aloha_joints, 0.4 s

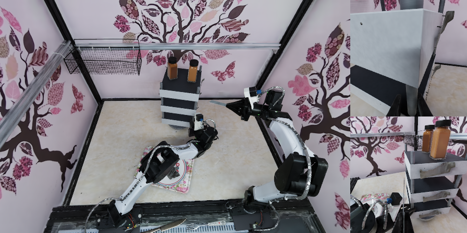R joints -14 86 73 -17 -83 -28, 365 -226 333, 34 94 -7, 94 -35 -3, 2. L joints -58 137 94 25 -68 -15, 437 -85 140, 98 20 -9, 19 -98 -3, 21. Camera -112 80 870, 62 -7 -78, -9 -100 2
[-1.018, 2.384, 1.643, 0.436, -1.179, -0.258, 0.22, -0.250, 1.500, 1.267, -0.297, -1.444, -0.489, 0.02]

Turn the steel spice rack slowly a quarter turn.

[-0.988, 2.201, 1.367, 0.655, -1.037, -0.173, 0.21, -0.250, 1.500, 1.267, -0.297, -1.444, -0.489, 0.00]
